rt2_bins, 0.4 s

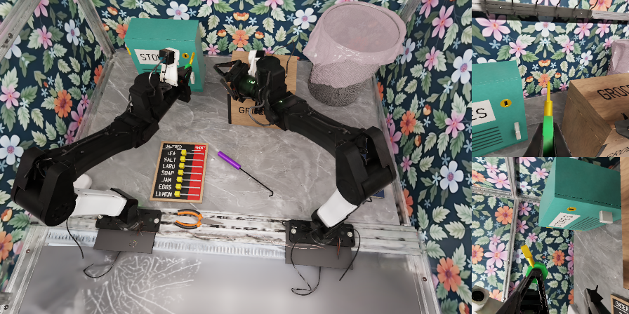R 377 33 283, 56 81 -18, 5 -26 -97, 56. L 384 134 283, 93 -35 -9, -35 -93 3, 8. Camera -197 -49 878, 46 3 -89, 7 -100 0

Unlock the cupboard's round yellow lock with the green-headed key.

0 147 115 131 95 102 100 102 148 141 103 144 167 160 255
